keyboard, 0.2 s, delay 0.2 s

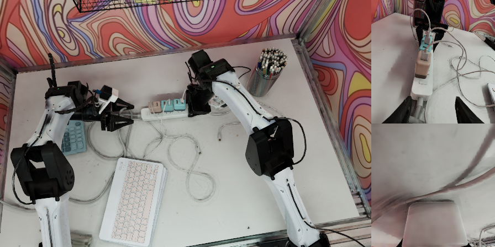R 12 777 344, -37 93 -7, 13 -3 -99, 41. L -188 729 308, 96 26 6, 12 -24 -96, 57. Camera 792, 0 94 35, 100 0 0

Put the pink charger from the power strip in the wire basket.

R> f1 x41 L> f1 x1
